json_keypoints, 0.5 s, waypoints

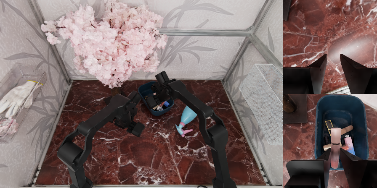R 478 -50 114, 40 20 -89, 50 -86 4, 15. L 290 126 108, 5 -2 -100, -49 -87 -1, 28. Camera -113 56 874, 64 -1 -77, 0 -100 1
{"right": {"points": [430.0, -74.2, 220.9, 469.5, -35.2, 113.0, 487.2, -65.4, 114.3]}, "left": {"points": [284.3, 128.7, 227.6, 278.3, 105.4, 107.6, 302.0, 147.1, 107.9]}}

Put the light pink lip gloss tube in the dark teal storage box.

{"right": {"points": [468.7, -68.1, 230.6, 522.5, -28.4, 130.4, 532.1, -45.9, 130.7]}, "left": {"points": [284.4, 128.6, 227.5, 278.2, 105.1, 107.5, 302.0, 147.2, 107.8]}}
